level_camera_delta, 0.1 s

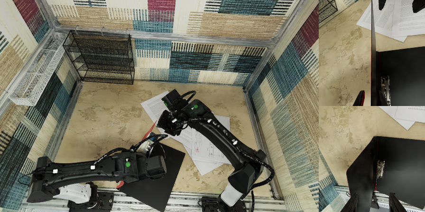R 32 719 380, -41 89 19, 82 45 -35, 40. L -56 742 294, 4 66 75, 85 37 -37, 17. Camera 967, 2 82 57, 100 -3 0

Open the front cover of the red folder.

R509522477501483496495 L475492509491503484499
